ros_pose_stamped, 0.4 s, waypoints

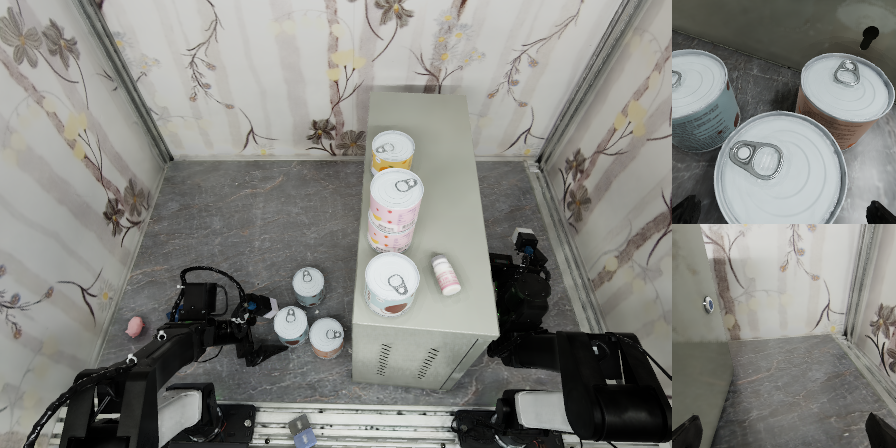R 355 -327 163, 99 -12 -8, -12 -99 -3, 94. L 190 175 58, 25 -81 -53, -95 -32 3, 93. Camera -118 14 926, 56 3 -83, 3 -100 -2
right_pose: {position: {x: 0.3554, y: -0.3268, z: 0.1635}, orientation: {x: 0.733, y: -0.053, z: 0.678, w: 0.031}}
right_gripper: {position: 0.0942}
left_pose: {position: {x: 0.1897, y: 0.1750, z: 0.0578}, orientation: {x: 0.712, y: -0.506, z: 0.388, w: 0.295}}
left_gripper: {position: 0.0934}

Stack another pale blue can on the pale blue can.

right_pose: {position: {x: 0.3554, y: -0.3266, z: 0.1637}, orientation: {x: 0.732, y: -0.053, z: 0.678, w: 0.030}}
left_pose: {position: {x: 0.2047, y: 0.1432, z: 0.0352}, orientation: {x: 0.719, y: -0.506, z: 0.383, w: 0.283}}
left_gripper: {position: 0.0942}
